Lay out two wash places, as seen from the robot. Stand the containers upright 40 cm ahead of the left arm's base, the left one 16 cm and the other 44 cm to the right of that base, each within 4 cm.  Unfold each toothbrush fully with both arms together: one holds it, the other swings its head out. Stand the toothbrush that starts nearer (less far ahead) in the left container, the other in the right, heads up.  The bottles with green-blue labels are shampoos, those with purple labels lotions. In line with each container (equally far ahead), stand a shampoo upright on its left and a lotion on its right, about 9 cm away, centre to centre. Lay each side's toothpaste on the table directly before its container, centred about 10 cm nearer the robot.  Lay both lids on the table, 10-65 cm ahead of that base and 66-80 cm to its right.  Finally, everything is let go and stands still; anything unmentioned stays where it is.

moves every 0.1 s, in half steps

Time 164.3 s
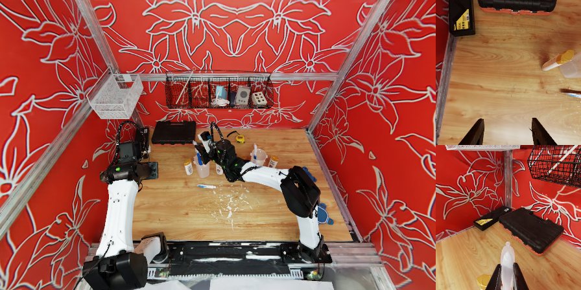C549 R475663388424519562563501578013 L426665354493583556599502510049

R496606504496500496500
R496572504
R498550502
R498540502
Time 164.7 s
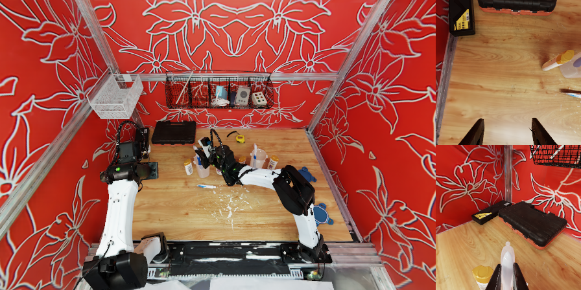C549 R475670389424519562563501578013 L426665355493583556599502510049

R500542500
R500546500497500494500
R500548500495500493500
R500548500495500493522
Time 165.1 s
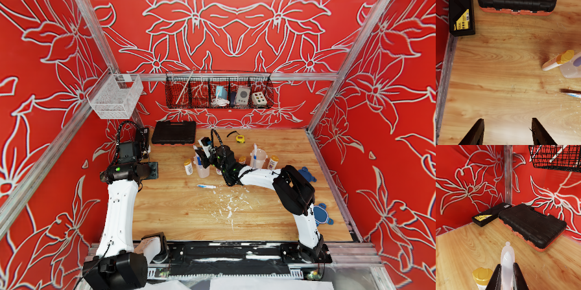C549 R475669389423517562563501578017 L426665354493583556599502510049

R500548500495500493522
R500546500495500493514
R500532500497500494500
R500512500
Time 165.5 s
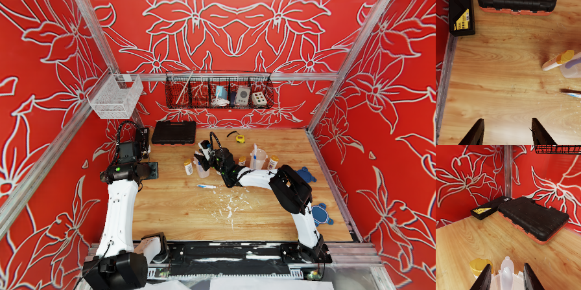C549 R475676389424521562563501578035 L426665354493583556599502510049

hold
R500496500
hold
hold
R500496500
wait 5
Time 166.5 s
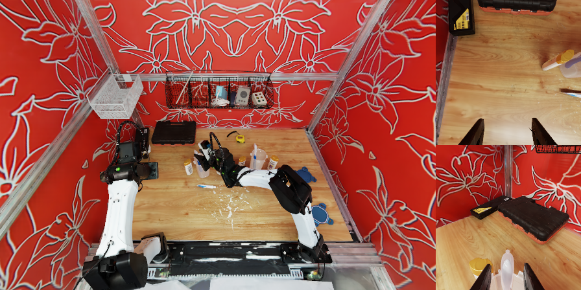C549 R475676389424521562563500578035 L426665354493583556599501510049

hold
R500496500
R500494500
R500494500
R500494500
R500494500
R500494500
R500494500
R500494500
R500494500
R500494500
R500494500
R500494500
R500494500
R500494500
R500494500
R524456482502500504500
R546418464505500507500
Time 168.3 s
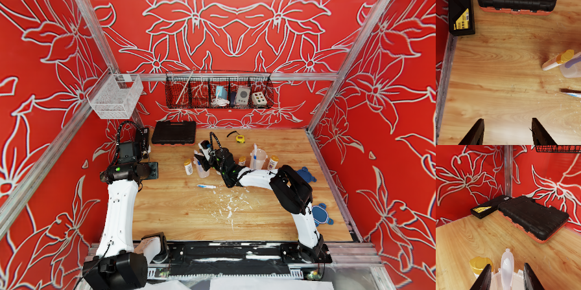C549 R476674388424521561563500578035 L426665354493583556599501510049

R572418461504500500500
R581432470503502492500
R604482506495502471500
R623530532485504452500
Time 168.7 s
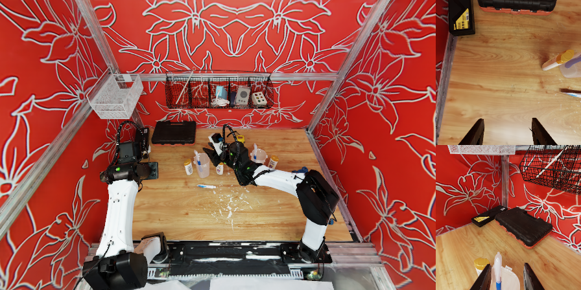C549 R487658384424517563564497577035 L426665354493583556599501510049

R650548545480504442505
R663540540478502442505
R663516520479498448506
R660500503478496454500
